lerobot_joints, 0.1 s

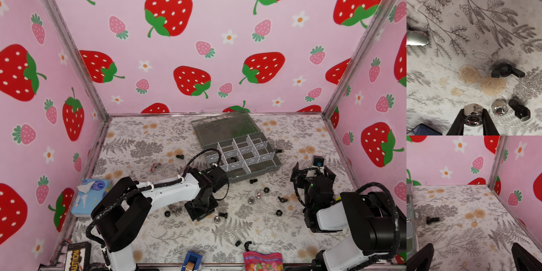R joints 1 91 12 66 17 -3, 359 -353 115, 93 -29 -22, -27 -96 12, 96. L joints -49 103 66 -52 1 -79, 204 64 49, 0 -3 -100, 50 -87 3, 23. Camera -124 46 900, 64 1 -77, 0 -100 -2
{"right_j1.pos": 0.6, "right_j2.pos": 91.4, "right_j3.pos": 11.9, "right_j4.pos": 66.2, "right_j5.pos": 16.9, "right_j6.pos": -3.4, "right_grip.pos": 100, "left_j1.pos": -49.3, "left_j2.pos": 103.5, "left_j3.pos": 65.9, "left_j4.pos": -51.5, "left_j5.pos": 1.1, "left_j6.pos": -78.7, "left_grip.pos": 24}

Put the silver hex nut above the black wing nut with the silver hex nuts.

{"right_j1.pos": 0.6, "right_j2.pos": 91.4, "right_j3.pos": 11.9, "right_j4.pos": 66.2, "right_j5.pos": 16.9, "right_j6.pos": -3.4, "right_grip.pos": 100, "left_j1.pos": -41.1, "left_j2.pos": 106.8, "left_j3.pos": 82.9, "left_j4.pos": -59.5, "left_j5.pos": 5.0, "left_j6.pos": -62.5, "left_grip.pos": 0}
